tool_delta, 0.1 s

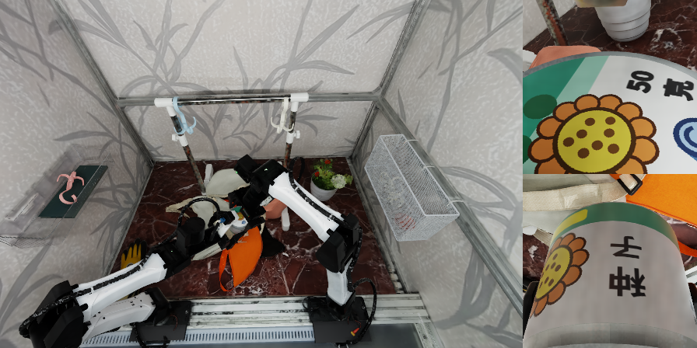R -83 653 360, -47 87 -12, 57 20 -80, 93. L -95 697 360, 73 32 60, 56 21 -80, 76. Camera 897, -1 76 65, 100 1 0

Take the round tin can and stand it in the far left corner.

R508501498500500500501 L499499487500501500459
